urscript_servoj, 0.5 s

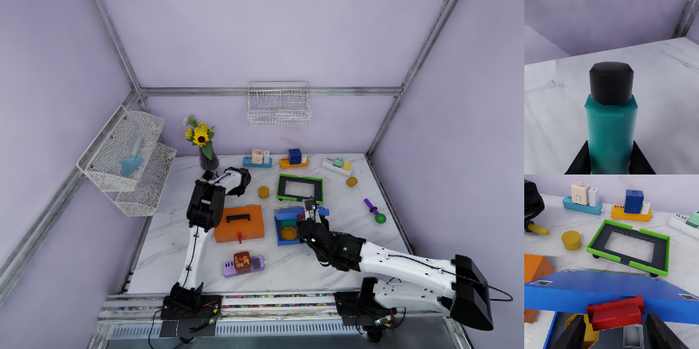R joints 60 64 40 -18 45 27, 249 -106 173, 87 10 -48, 16 -98 9, 55. L joints -19 140 106 -68 -65 -99, 456 308 63, 22 89 -40, 96 -26 -4, 30. Camera -128 63 874, 64 -1 -77, -2 -100 0
servoj([1.0447, 1.1187, 0.6941, -0.3135, 0.7803, 0.4738]) # right
rq_move(103) # right
servoj([-0.3258, 2.4413, 1.8579, -1.1866, -1.1419, -1.7275]) # left
rq_move(173) # left

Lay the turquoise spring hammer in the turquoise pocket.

servoj([1.0161, 1.0878, 0.6502, -0.2338, 0.7236, 0.3238]) # right
rq_move(99) # right
servoj([-0.3234, 2.3896, 1.9005, -1.2604, -1.1332, -1.7082]) # left
rq_move(213) # left
